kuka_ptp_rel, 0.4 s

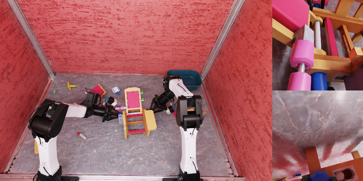R joints 5 135 112 -83 -38 88, 386 -164 60, -27 59 -76, -96 -12 25, 21. L joints -17 118 60 8 62 32, 357 36 53, 2 -93 -36, -97 -11 23, 18. Camera -117 -55 872, 63 -1 -78, 1 -100 2

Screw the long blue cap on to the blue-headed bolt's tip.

R: PTP_REL {A1 -0.10, A2 0.00, A3 -0.04, A4 0.20, A5 -0.28, A6 0.28}
R: GRIP(17.9)
L: PTP_REL {A1 0.00, A2 0.09, A3 0.39, A4 -0.30, A5 0.00, A6 0.01}
L: GRIP(11.3)
